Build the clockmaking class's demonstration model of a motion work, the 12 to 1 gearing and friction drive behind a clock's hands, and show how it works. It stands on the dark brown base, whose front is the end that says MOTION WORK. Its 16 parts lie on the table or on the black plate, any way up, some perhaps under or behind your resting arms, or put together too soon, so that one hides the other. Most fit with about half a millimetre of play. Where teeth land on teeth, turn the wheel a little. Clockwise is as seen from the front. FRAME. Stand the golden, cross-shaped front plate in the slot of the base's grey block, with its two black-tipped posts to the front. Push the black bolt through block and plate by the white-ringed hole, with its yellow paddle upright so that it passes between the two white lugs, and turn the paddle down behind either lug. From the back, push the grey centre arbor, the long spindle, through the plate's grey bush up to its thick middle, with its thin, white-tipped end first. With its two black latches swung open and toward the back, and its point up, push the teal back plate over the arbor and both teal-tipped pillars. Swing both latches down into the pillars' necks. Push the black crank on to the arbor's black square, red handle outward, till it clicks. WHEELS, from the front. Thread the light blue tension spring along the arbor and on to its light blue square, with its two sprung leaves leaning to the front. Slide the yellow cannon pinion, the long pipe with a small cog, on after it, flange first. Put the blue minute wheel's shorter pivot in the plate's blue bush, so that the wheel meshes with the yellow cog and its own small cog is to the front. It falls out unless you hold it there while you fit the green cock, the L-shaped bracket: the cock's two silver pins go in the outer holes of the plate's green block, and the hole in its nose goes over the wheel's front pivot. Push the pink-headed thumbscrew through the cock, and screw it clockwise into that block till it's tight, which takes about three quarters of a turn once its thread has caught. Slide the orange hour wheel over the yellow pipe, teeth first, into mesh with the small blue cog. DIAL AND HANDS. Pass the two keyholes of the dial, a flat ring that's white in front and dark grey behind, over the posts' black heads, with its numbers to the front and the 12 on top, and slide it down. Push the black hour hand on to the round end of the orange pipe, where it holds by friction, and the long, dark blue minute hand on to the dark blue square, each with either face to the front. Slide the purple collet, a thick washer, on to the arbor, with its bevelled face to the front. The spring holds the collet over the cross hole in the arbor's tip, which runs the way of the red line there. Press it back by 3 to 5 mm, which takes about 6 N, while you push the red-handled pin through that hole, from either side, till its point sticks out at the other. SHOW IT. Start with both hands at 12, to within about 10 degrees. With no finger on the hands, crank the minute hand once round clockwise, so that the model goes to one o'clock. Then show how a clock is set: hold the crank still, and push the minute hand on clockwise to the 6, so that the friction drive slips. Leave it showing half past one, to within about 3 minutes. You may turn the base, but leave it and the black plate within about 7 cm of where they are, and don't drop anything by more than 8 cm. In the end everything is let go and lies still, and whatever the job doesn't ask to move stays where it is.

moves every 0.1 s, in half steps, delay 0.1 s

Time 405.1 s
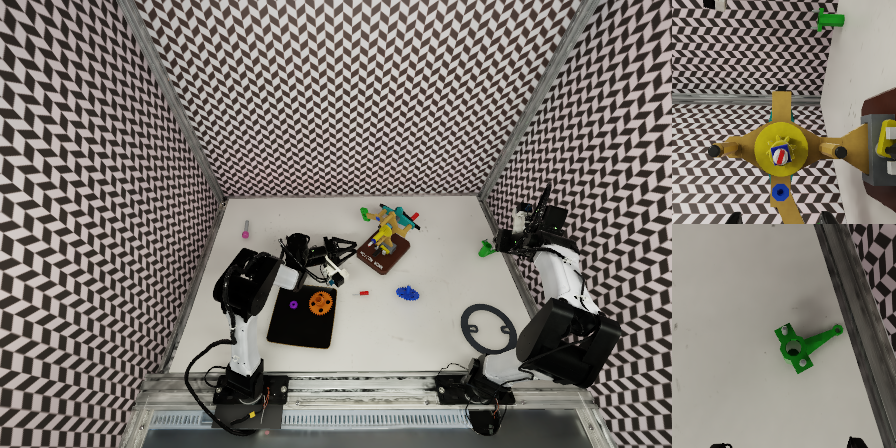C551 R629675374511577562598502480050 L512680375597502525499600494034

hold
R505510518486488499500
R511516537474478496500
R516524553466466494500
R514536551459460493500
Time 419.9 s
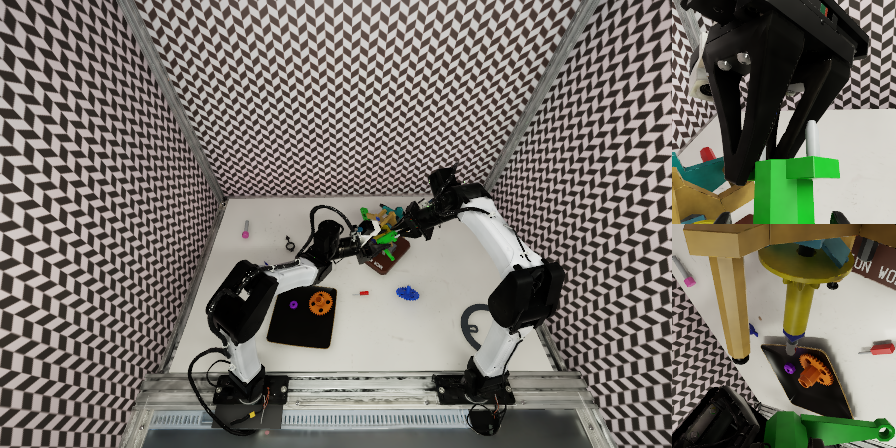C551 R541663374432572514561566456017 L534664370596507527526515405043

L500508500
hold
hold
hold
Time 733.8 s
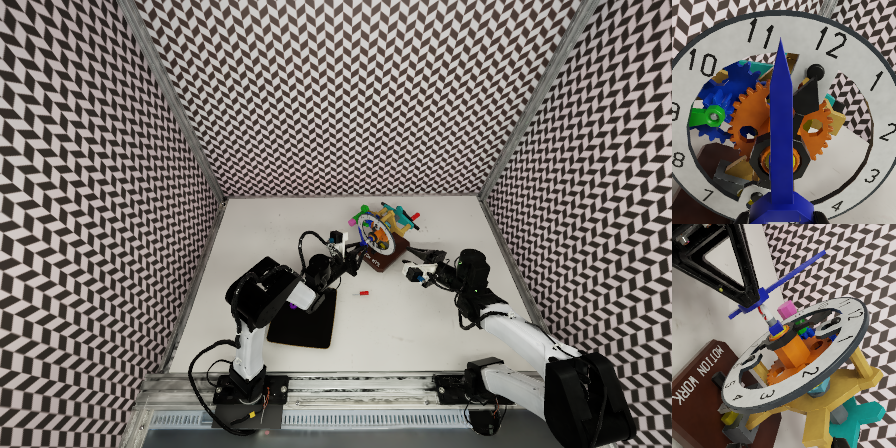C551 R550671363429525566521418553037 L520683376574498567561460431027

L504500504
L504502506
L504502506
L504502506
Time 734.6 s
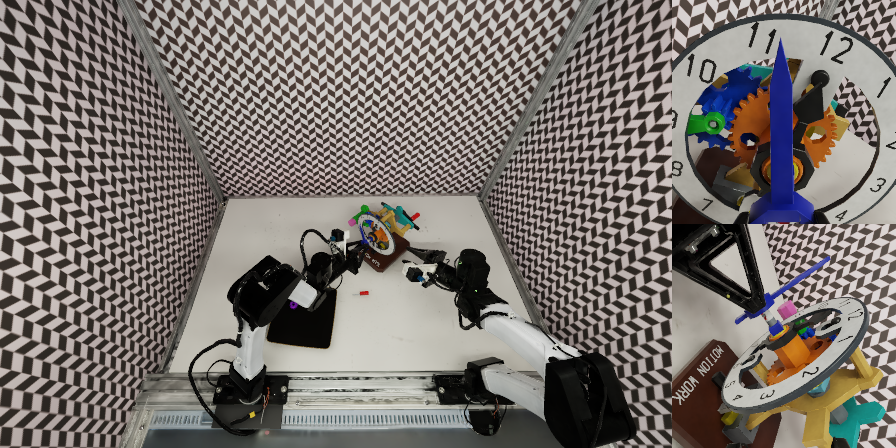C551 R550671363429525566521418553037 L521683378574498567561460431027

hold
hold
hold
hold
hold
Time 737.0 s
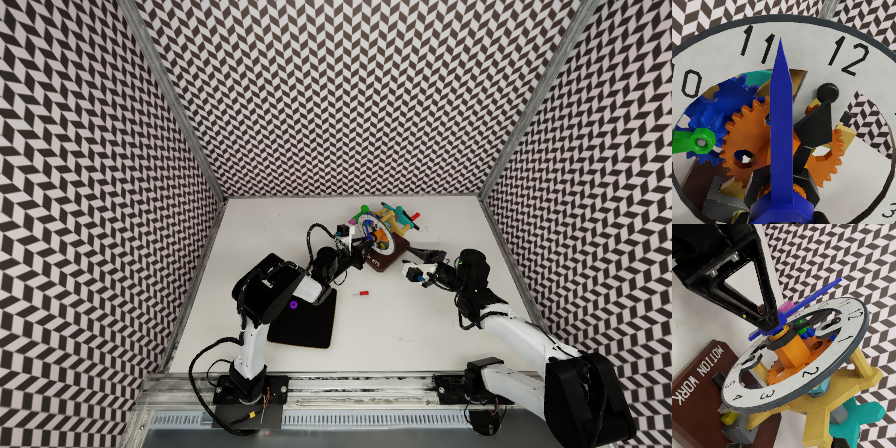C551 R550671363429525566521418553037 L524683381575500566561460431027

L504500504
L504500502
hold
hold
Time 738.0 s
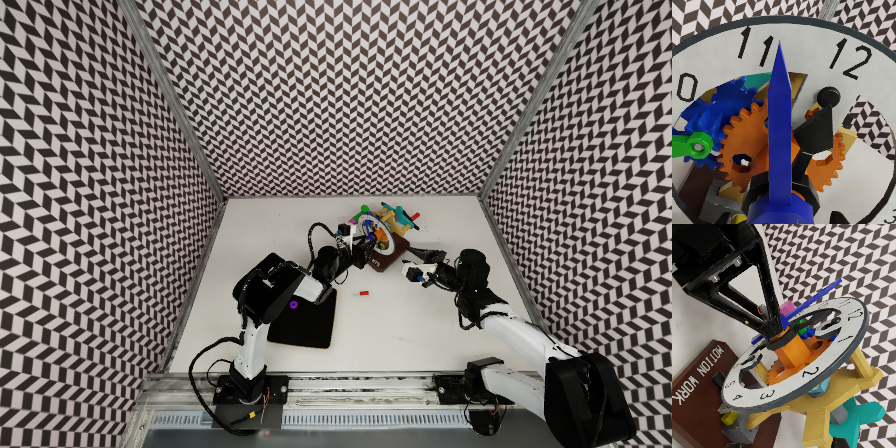C551 R550671363429525566521418553037 L525683382575500566561460431043

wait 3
R482504499484492499494 L485496487502500498500
R464508499470484500494 L470492476504500498500
R452520495458478499500 L443498462494498498500
R449536490452476499500 L425494455484494499500
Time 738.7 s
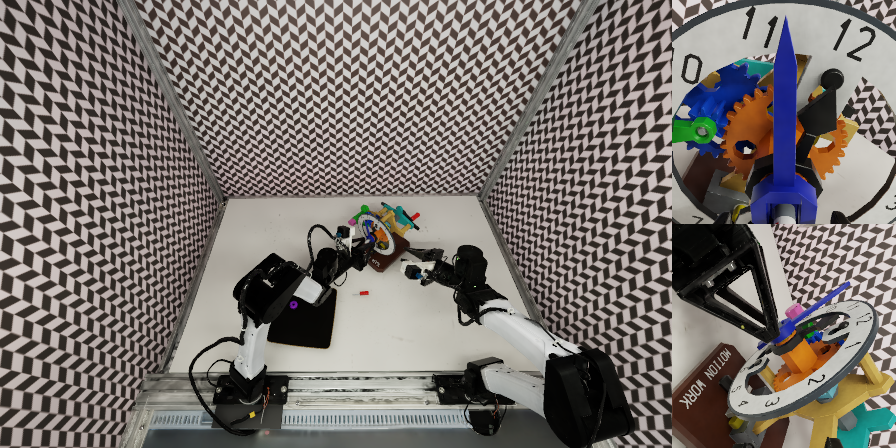C551 R546671364427530561518422560031 L523687378575504566562459433043

R465542482458480499500 L436472468488494497500
R466552476454480501500 L443472484478492496500
R464552474452478501500 L447494492464490499500
R456556473446474504500 L441520486450488502500
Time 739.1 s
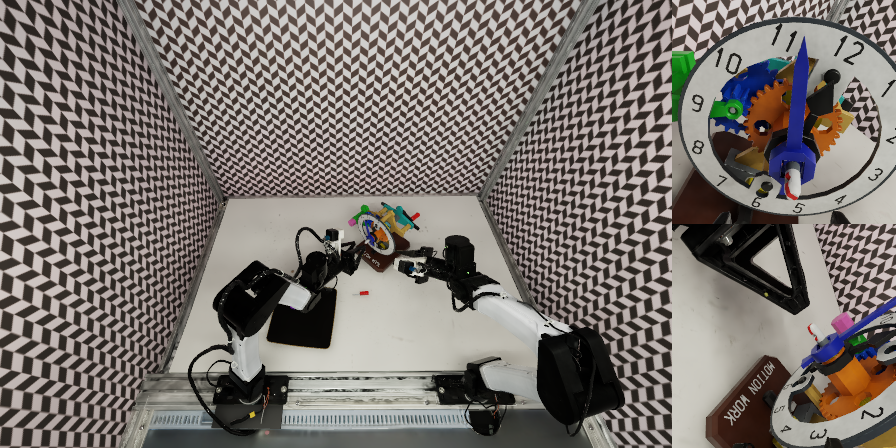C551 R541678363423542547511436576031 L515682375572507569563453439044

R456558471444474504500 L437530484444486502500
R459558465442474506500 L439546482440484502500
R461556461440474508500 L443558482438482502500
R461554457440476508500 L444566480438480502500
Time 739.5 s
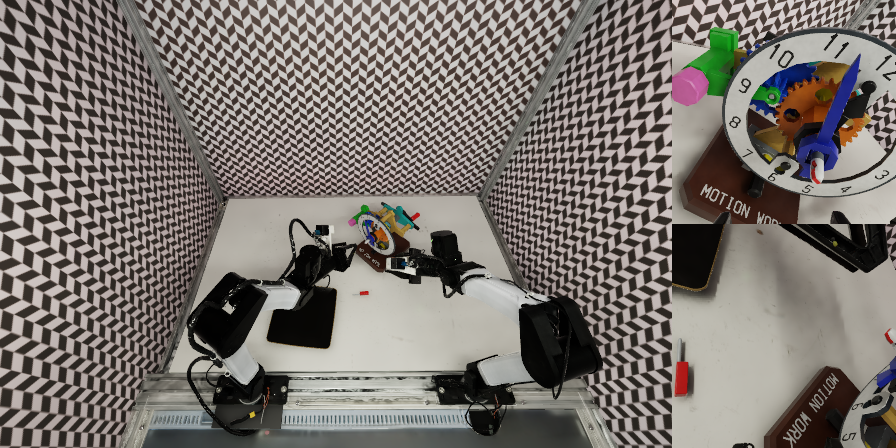C551 R536688361418552526502458591031 L508683374568523570566439456043

R461552455439476510500 L445562482438478502500
R461554453439478510500 L445554484442476502500
R463556453437480512500 L447544486444474500500
R465562458451484510500 L449534486448472500500
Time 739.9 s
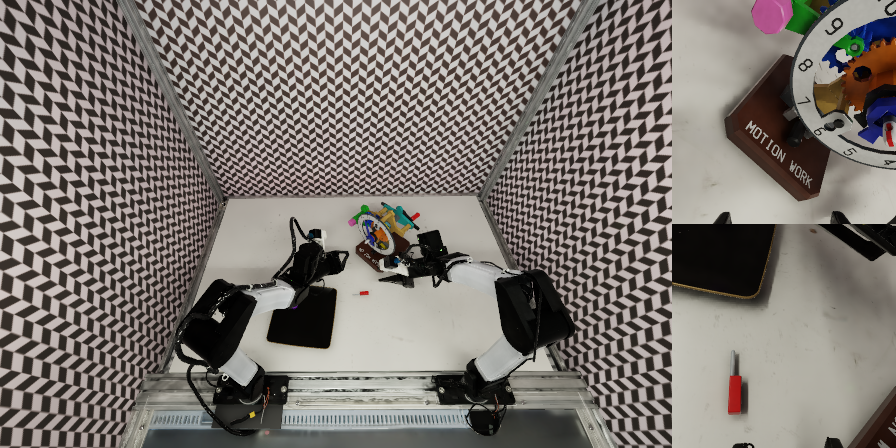C551 R531697358416554507495480598031 L502691371561542567570432478044

R467568462463488509500 L447532484448470500500
R476542472476492508500 L444530480450468500500
R483518483487494509500 L442530478450466502500
R491502485493496509500 L444530472450466502500
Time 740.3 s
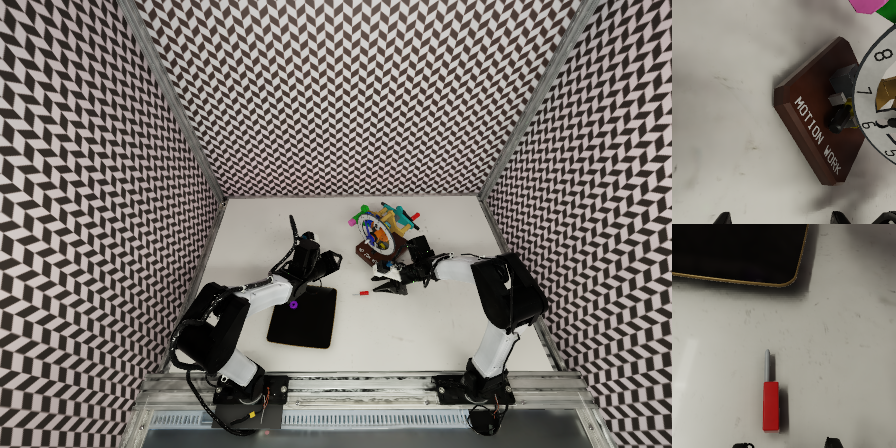C551 R527707355415553495491496600031 L497696369553558562571430505044

R493500484492496507500 L444526470452466503500
R495502482490496505500 L441522466452464503500
R495504480488496505500 L439520464452462505500
R497506480490498503500 L437518460454462505500
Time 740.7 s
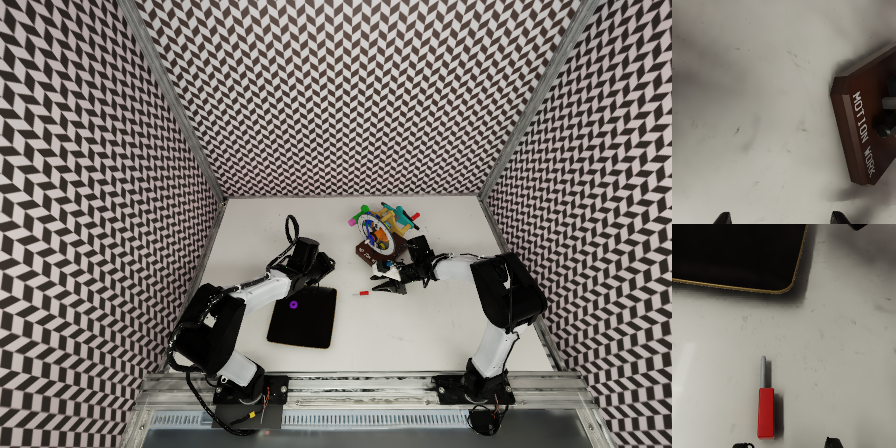C551 R526706355414551495491495599031 L490701366542574553569436534044

R499506484490498503500 L437516456454462507500
R499506488494498500500 L434514451455460509500
L436510448455460509500
L434506443455458511500
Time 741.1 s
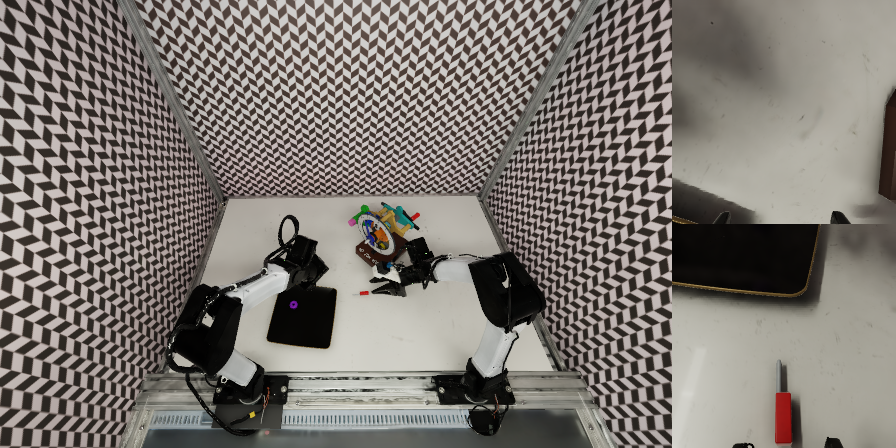C551 R526707353414550492490499599031 L484703361532585543563448557044

L432504439455458513500
L431500433455458513500
L429498429455456515500
L428494423455456517500
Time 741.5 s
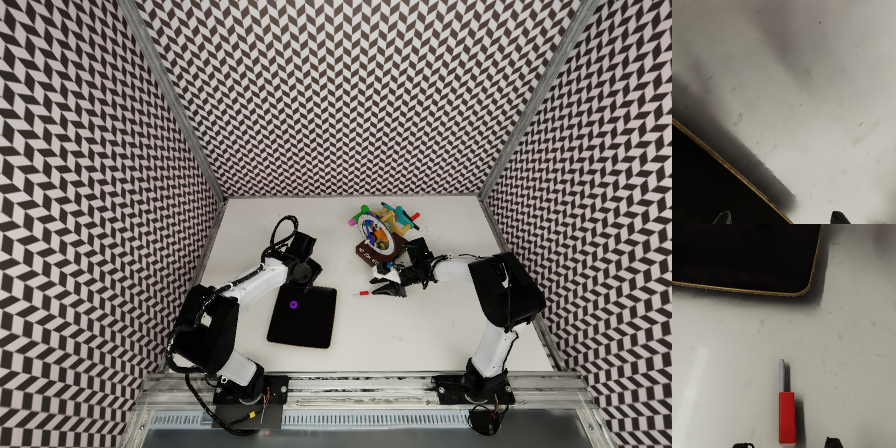C551 R526708353414550491490500599031 L477703355521593530552463577044

L428488421455456519500
L443488436465468517500
L445486438469470516500
L449488437471472516500
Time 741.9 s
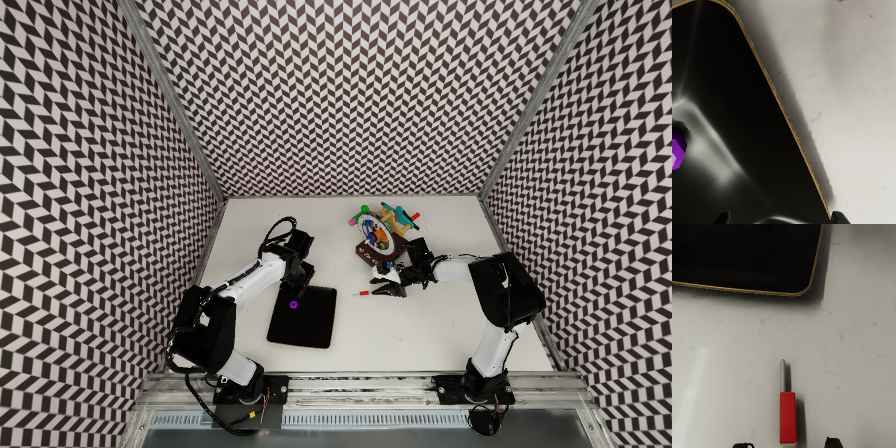C551 R526708353414550491490500599031 L472702350513597519542478588044

L450486439471472516500
L454486447477476514500
L459494455481480511500
L463502459483484511500
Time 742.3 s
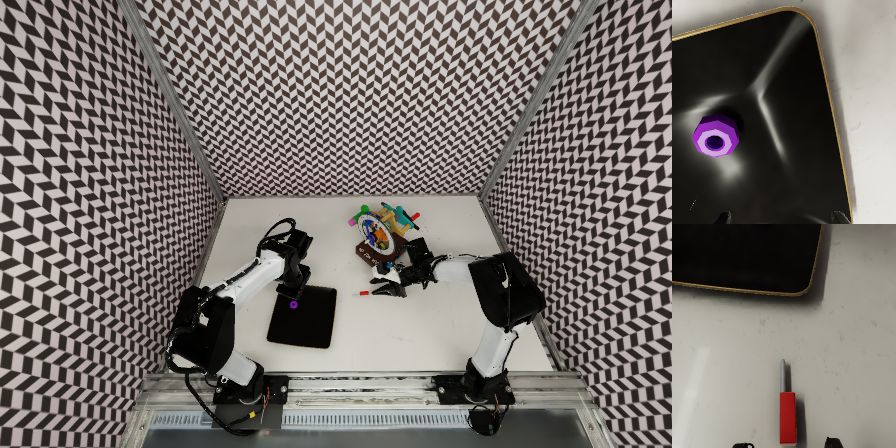C551 R526708353414550491490500599031 L469701345507599510533488594044

L467506462485486509500
L467510462485488509500
L467514460485488509500
L467520456483490511500
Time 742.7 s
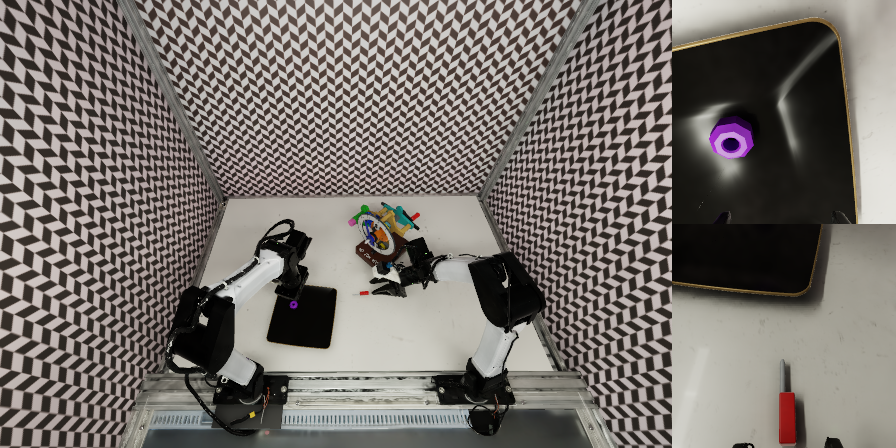C551 R526707353414550491490499599031 L467701345506599509529490595044

L469518456483492511500
L471514462485492509500
L473512464487494509500
L473512464485494509500
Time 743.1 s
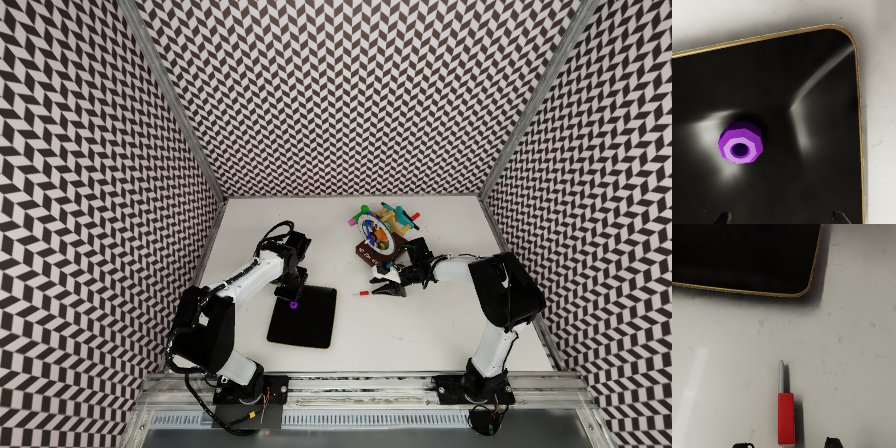C551 R526707353414550491490499599031 L467702344505600508528491596044

L473512464487494509500
L474510466487494509500
L476508470487496509500
L484502479492498505500
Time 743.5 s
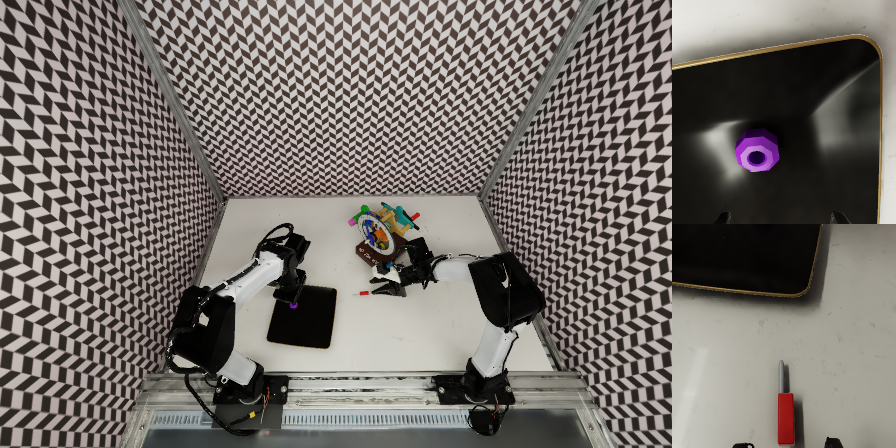C551 R526707353414550491490499599031 L465704341502600504526496596044

L491500489
L498500494
L500496498
L502496502
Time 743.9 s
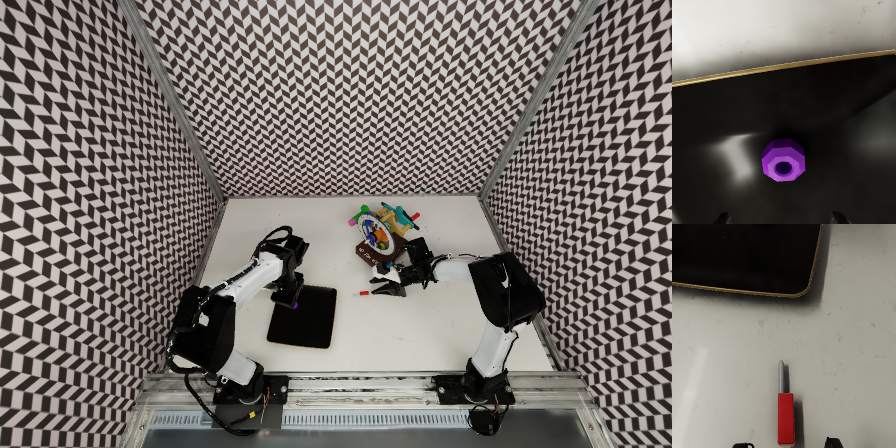C551 R526707353414550491490499599031 L463704339501600501526499597044

L502496502
L502496502
hold
hold
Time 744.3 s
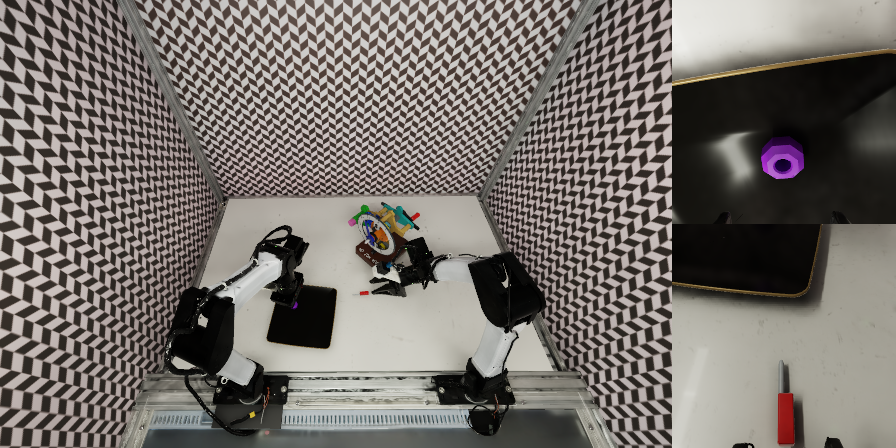C551 R526707353414550491490499599031 L463703339501600502525498597044

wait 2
R498504502 L502506504
R494510504502502500500 L502514506502498500500
R490514505 L502520506
R490518503 L503524508
R490522501 L503524510
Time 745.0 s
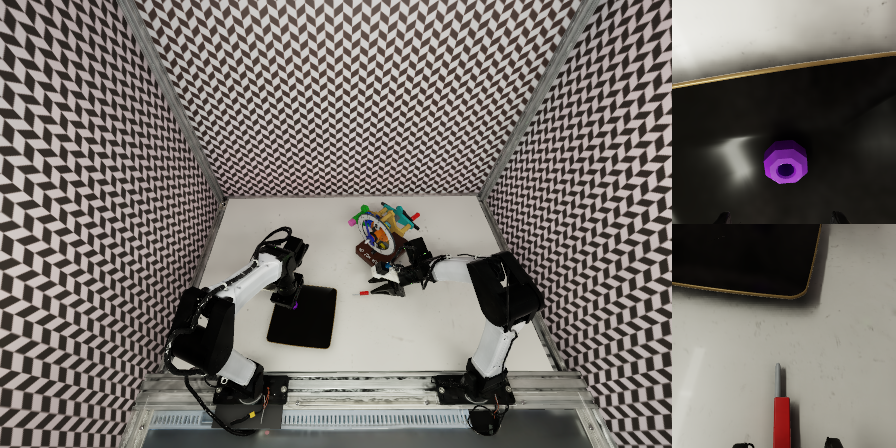C551 R525708354414550492489497599031 L463705339501600502525498597044

R492524499 L505526510502496500500
R494526494 L503528510
R495528492494502500500 L503530508
R495528492494502498500 L503530508
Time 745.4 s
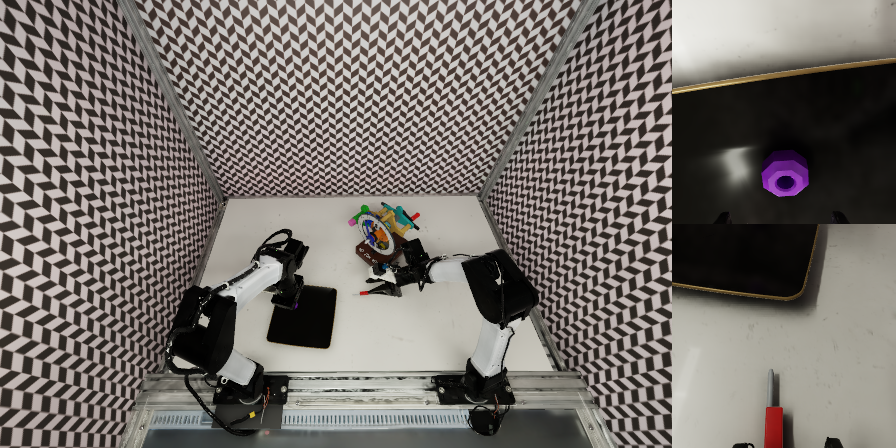C551 R523710354413549492489496599031 L463708339501600502524497597044

R495528492494502498500 L503530510500496500500
R495526490494502498500 L503530510
R495526488494502498500 L503528510
R497524488494502498500 L503524508
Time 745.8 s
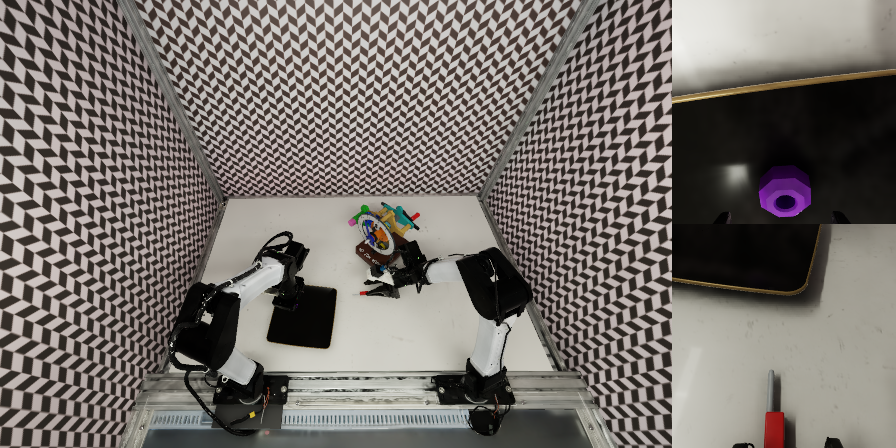C551 R521713354413549491488496599031 L463711339501600502523498597044

R501520488494504498500 L500524506
R503516492494504498500 L500524504498496500500
R505512492496504498500 L500524502
R505512492 L500518504
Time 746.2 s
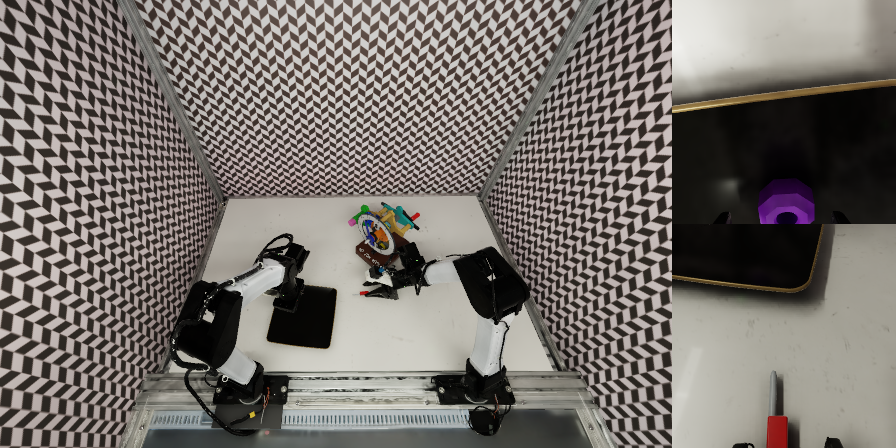C551 R521714354414549491488497599031 L463713339501600502523498597044

R505512492 L500514504
R504508494 L500512504
R502504498 L500512504
L500512504
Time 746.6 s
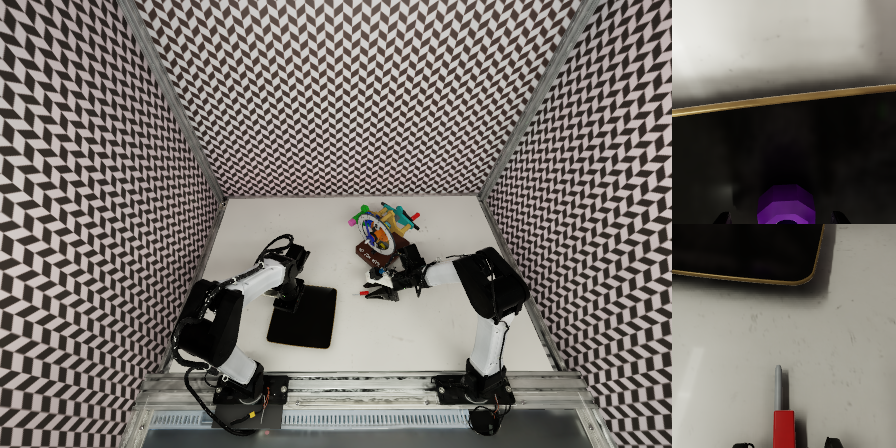C551 R521715353414550492490498599031 L463714339501600502522498597044

L500510504
L500506502
hold
hold
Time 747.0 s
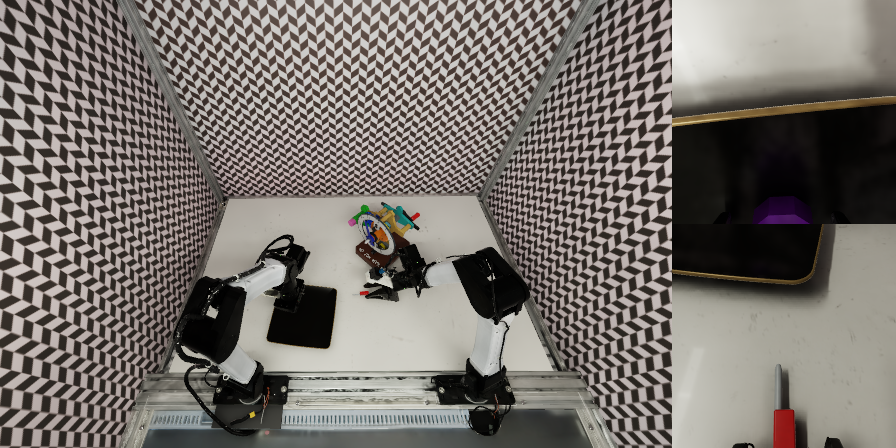C551 R521715353414550492490499599031 L463715340501600502522498598044

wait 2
R502502498
R502504500
R502504500
hold
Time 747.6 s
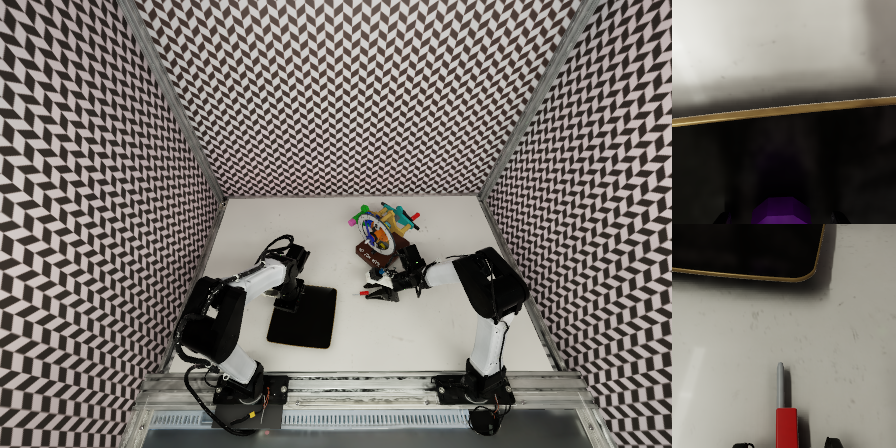C551 R522716352414550492490499599031 L463715340501600502522498598044

hold
hold
hold
R500498502500500502469 L500500500498500500460
R500498502500500502469 L500500500498500500460
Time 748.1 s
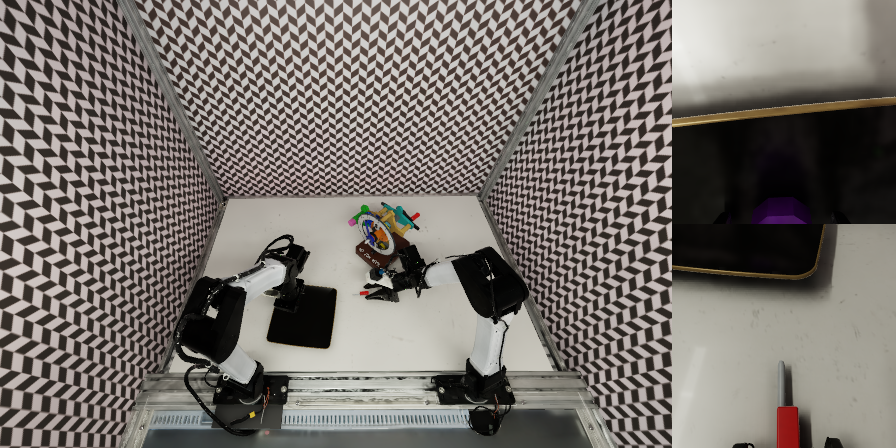C551 R522716352414550492490499599012 L463715340501600502522498598024

R500498502500500502489 L500498500498500500477
R502498500500500500492 L500498500498500500476
R502498500500500500492 L500498500500500500476
R500498500500500500492
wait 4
R500476500 L500476500
R498452500 L500452500
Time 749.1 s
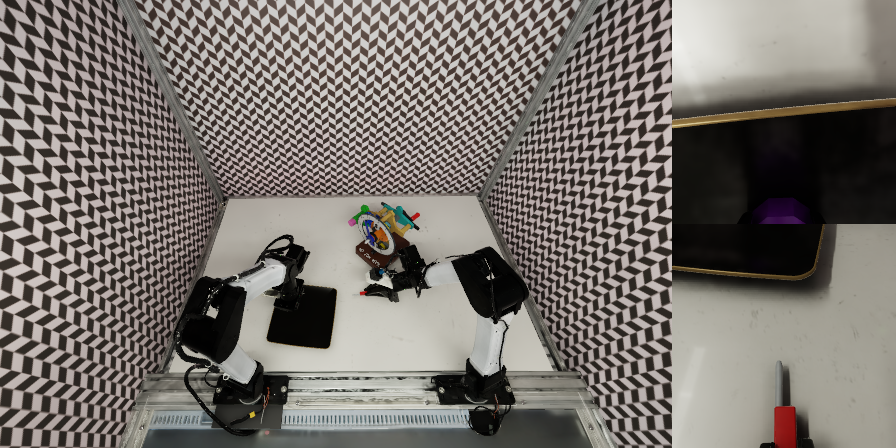C551 R522716352414550492490499599009 L463715339501600501521499598024

R502426498502514500492 L501438516508512501490
R504404498508526501492 L502432532520524503490
R510410495508540503492 L501442542526538506490
R512430495507548508492 L499454548531546512490
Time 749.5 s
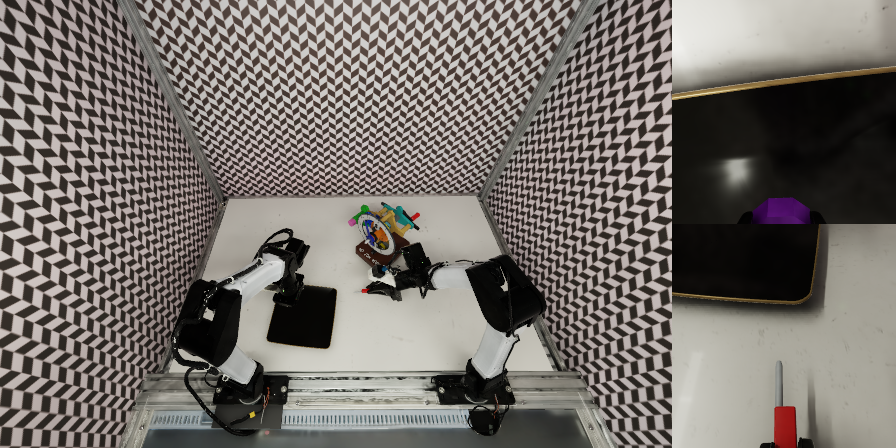C551 R523707351413550498496498600009 L463708341501600503526497597024

R517444509505552512492 L502462556533550516490
R522440523507556518492 L505462564537552515490
R530426550514556521492 L509456574541552515490
R537418570518556525492 L512450579545552515490
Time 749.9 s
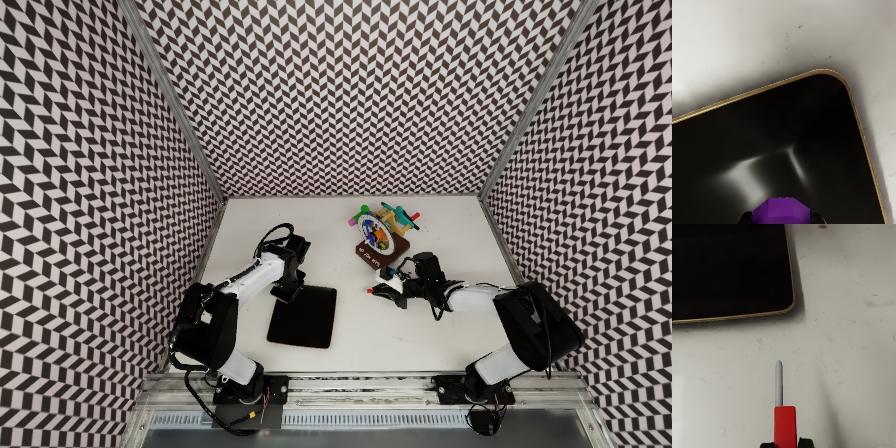C551 R527701347414548517519499598009 L462706345496599511546492589024

R538428582518558523492 L512446581547552519490
R538444582516560521492 L514442581547552519490
R533454572514560521492 L514438583548550521490
R531452570514560523492 L514432583548550523490
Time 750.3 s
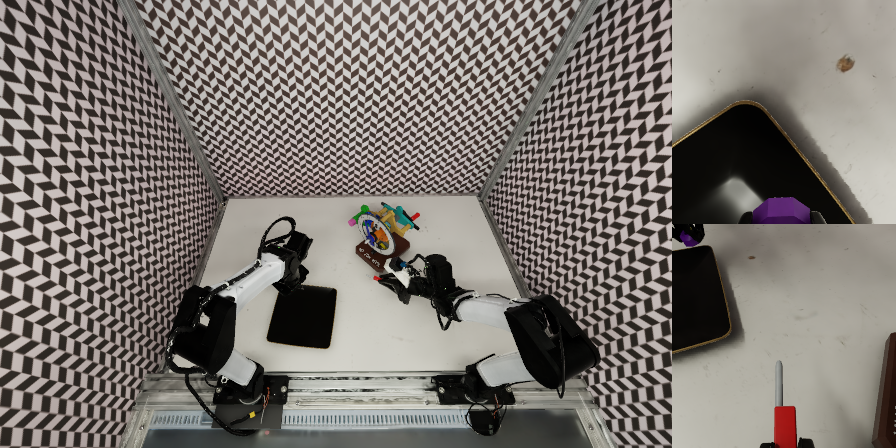C551 R533695356419540543546498589009 L462702353493596527568485572024

R533446568516560527492 L516426585548548525490
R535442564518558531492 L518420583550548527490
R523450546516544525492 L518416583550546529490
R514456533513528519492 L518412581550544529490
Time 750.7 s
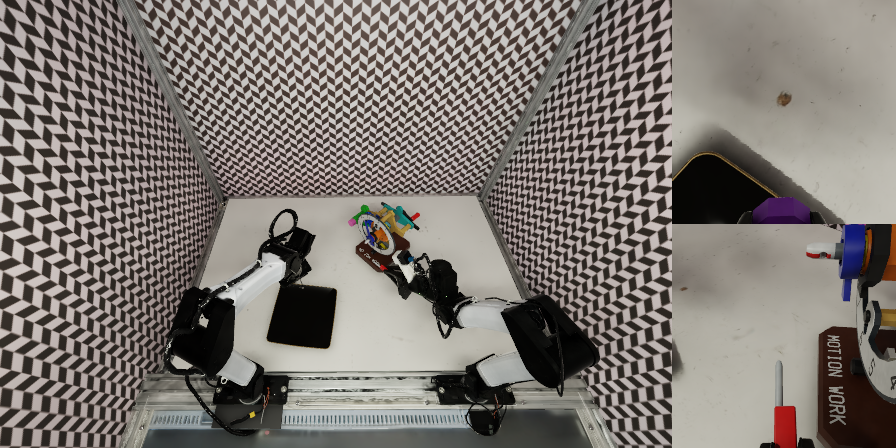C551 R539693362429532563567501574009 L463698360490590542584486552024

R506458524513516513492 L516406579550542531490
R501466518513510509492 L518400579550542533490
R501472514511508507492 L519396575550540533490
R499472512511506507492 L519392575551538535490
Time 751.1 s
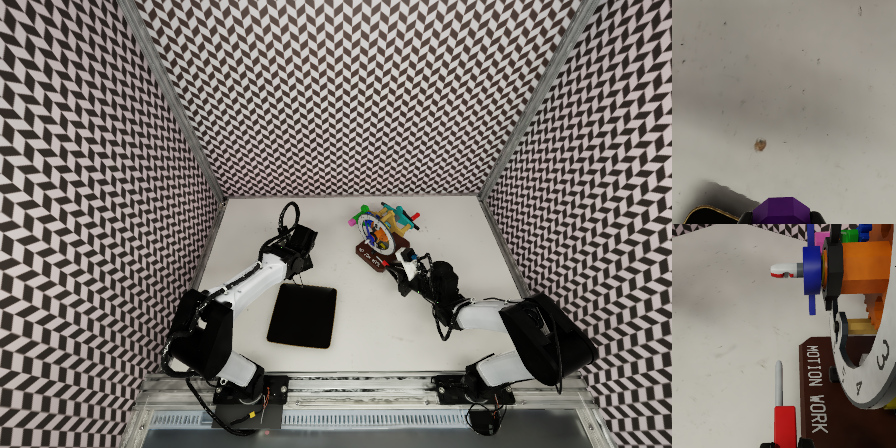C551 R539691364432528567570501571009 L463692367486582555595494532024

R499478508508504505492 L521390571551538535490
R498484504506502504492 L523388569551538535490
R498492502 L527388566551536535490
L529388564551536535490
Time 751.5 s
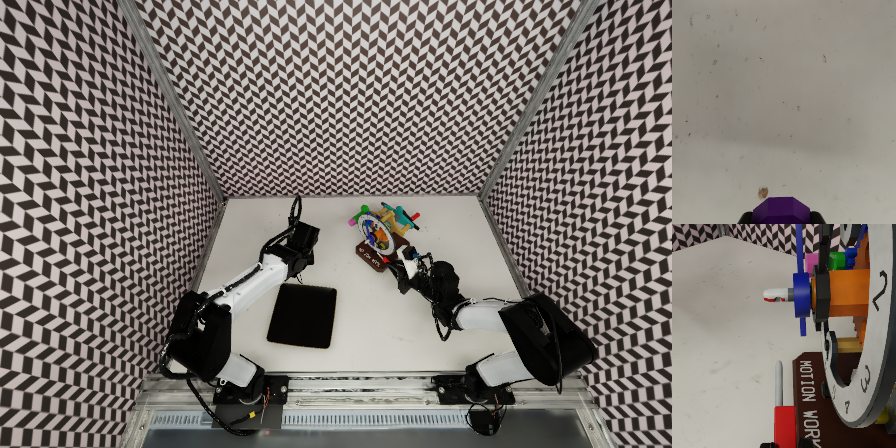C551 R539688365432524570572501570009 L464685374485572567599509513024

L534392560549536537490
L534394558549536537490
L540400553547536535490
L542408549545536535490
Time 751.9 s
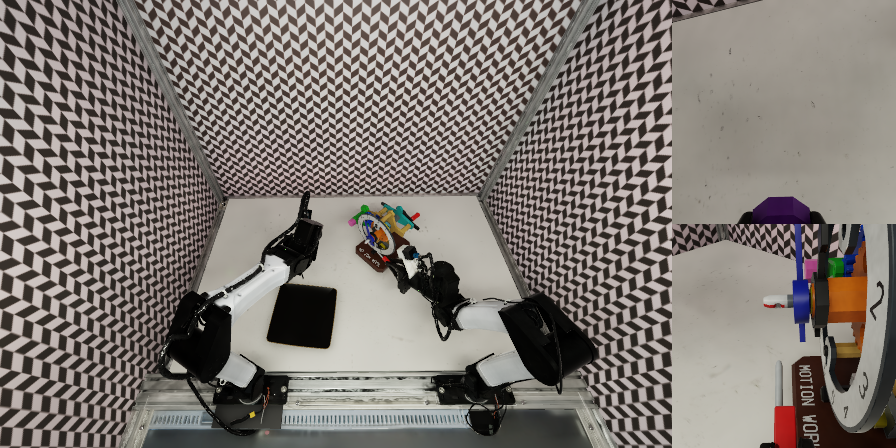C551 R539688365432523570572500570009 L468678380487560579596527496024

L545420545543536535490
L549432541541538535490
L551448537539538535490
L557456534537540536490
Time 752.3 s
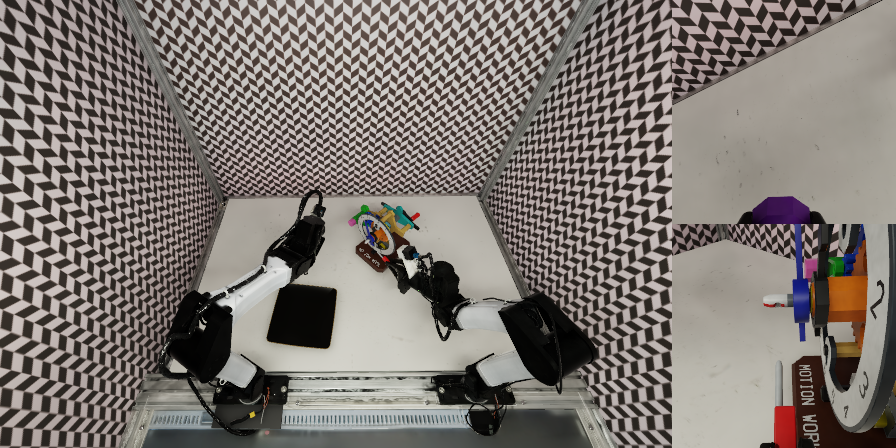C551 R539688365432523570572500570009 L472673385492549587587545483024

L564462530536542534490
L570462527538546529490
L572466523540548527490
L574468519540548525490
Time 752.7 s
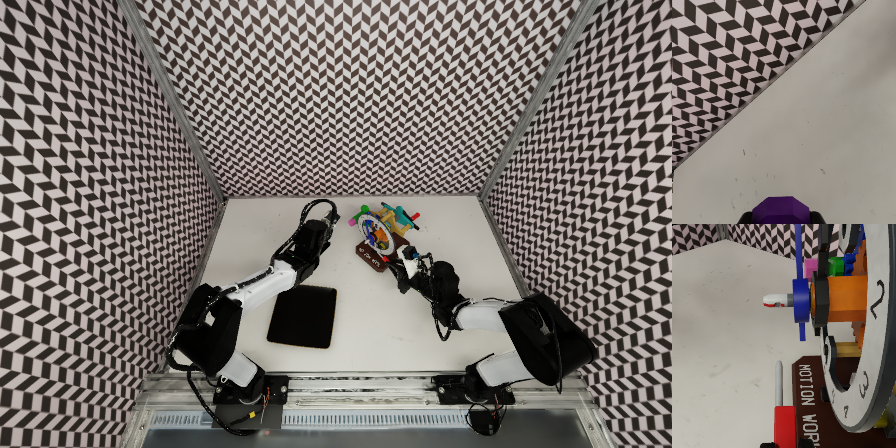C551 R539688365432523570572500570009 L478675388501542591572563470024

L577468515540550523490
L579466508542550521490
L578468502543550519490
L578470496543552519490
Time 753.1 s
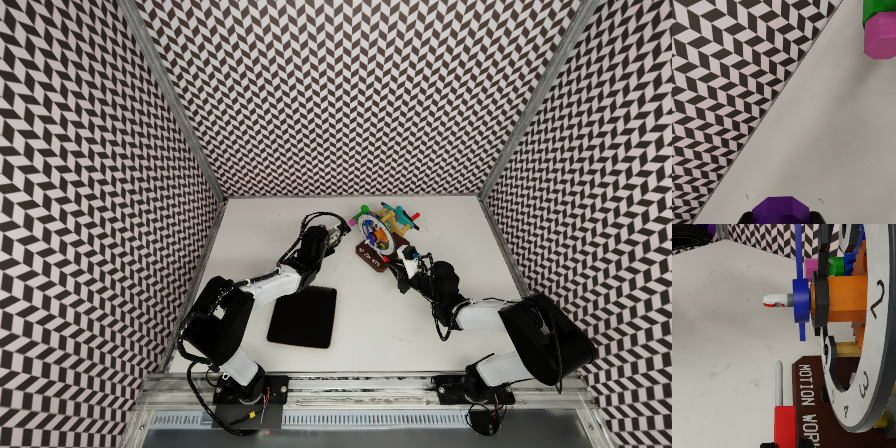C551 R539688365432523570572500570009 L486679390516537592553575461024

L577468489545552517490
L575464485547552517490
L573460479551550516490
L570458475553550514490
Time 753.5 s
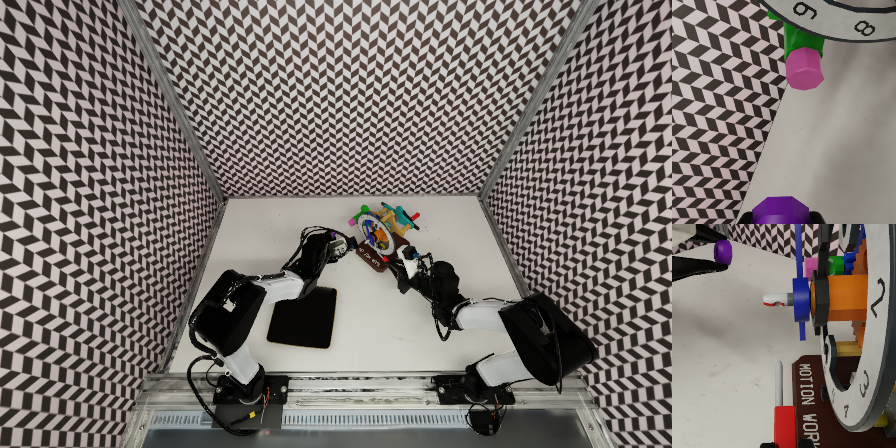C551 R539688365432524570572500570009 L492684389530532590536583458024

L566456467555548514490
L562452464557548514490
L559448458559546514490
L557446454561546514490
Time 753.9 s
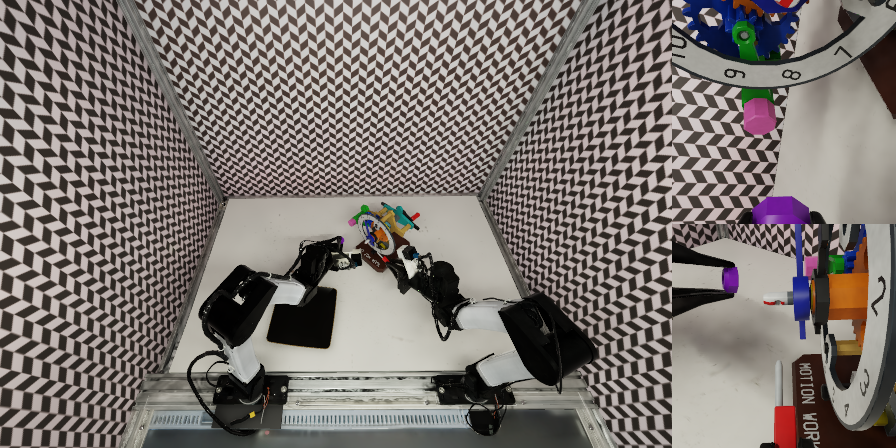C551 R539688365432524570572501570009 L500688385548525584513593465024

L553446450561544512490
L550446446563544512490
L548444444563542510490
L546442447563540508490
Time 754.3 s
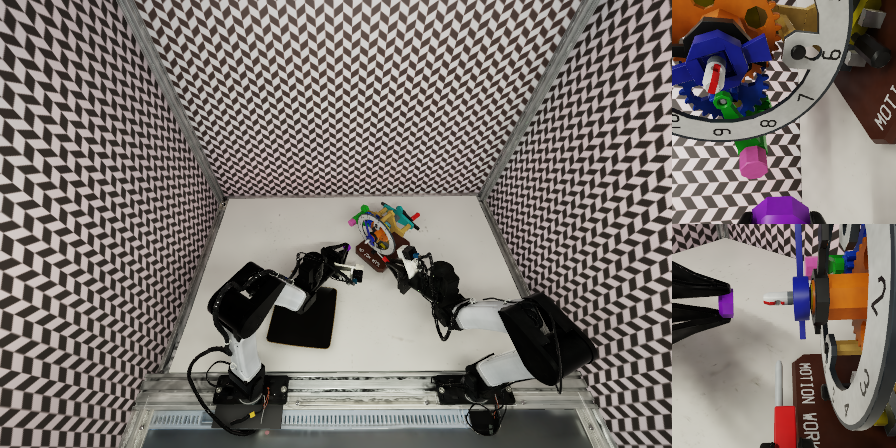C551 R539688365432524570572501570009 L505689379562517577497598481024

L539440455554532504490
L538438471546522499490
L535440483538516493490
L533446492530512492490
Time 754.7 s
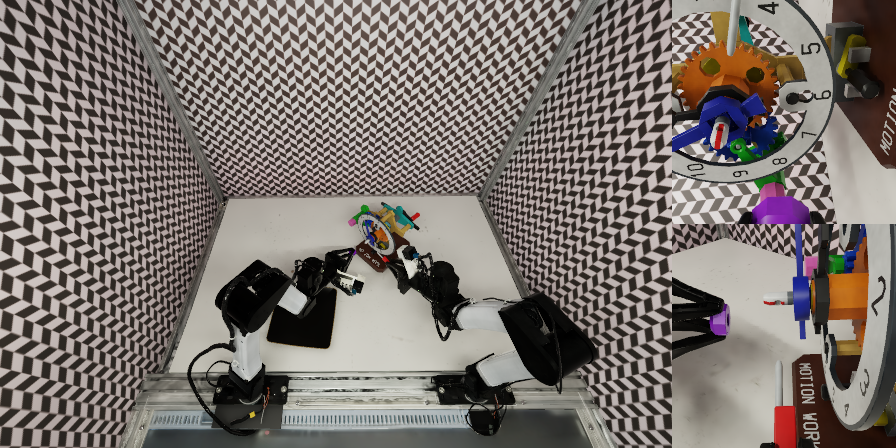C551 R539688365432524570572501570009 L509688376569511571490599494024

L532444500527510490490
L530436504527508488490
L530440502525508488490
L530444500525508490490
